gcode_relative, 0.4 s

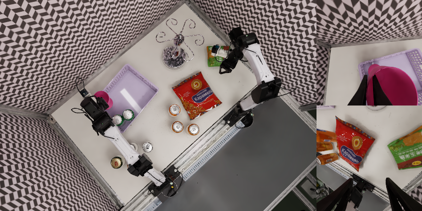R 258 -353 179, 0 36 -93, 30 -89 -34, 70. L 565 287 219, 64 -6 -77, -9 -100 0, 11. Camera 210 164 1382, 10 -9 -99, -66 -75 0

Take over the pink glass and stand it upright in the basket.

T1 G91 G1 X12.4 Y-47.9 Z-24.5 A-5.9 B1.9 C8.4 S69.8
T2 G91 G1 X-0.1 Y-0.1 Z-21.1 A0.0 B0.6 C-0.1 S5.9
